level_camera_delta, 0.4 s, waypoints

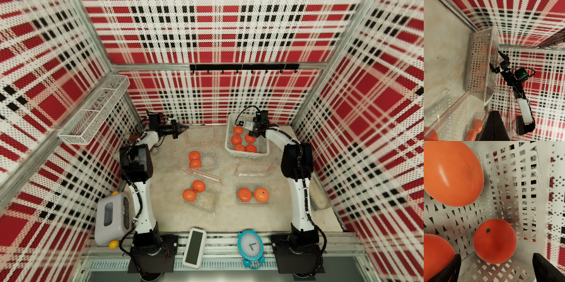R 281 702 701, 0 67 74, 25 -72 65, 80. L -153 620 614, 92 19 35, 16 -98 9, 0. Camera 796, 0 77 64, 100 0 0

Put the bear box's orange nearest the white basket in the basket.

R497469476490498500494 L510484470500500500500
